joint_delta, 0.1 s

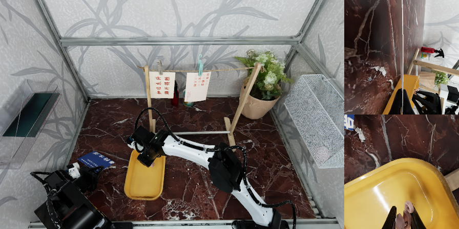R joints 58 137 119 -49 -1 -1, 291 171 63, 18 33 -93, 85 -52 -2, 21. L joints 51 73 17 -7 61 -31, 242 364 70, 80 -40 -44, 41 -18 90, 1. Camera -123 50 886, 64 0 -77, -1 -100 0

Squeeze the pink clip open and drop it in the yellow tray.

R503513487520510497497 L499553484550526521499
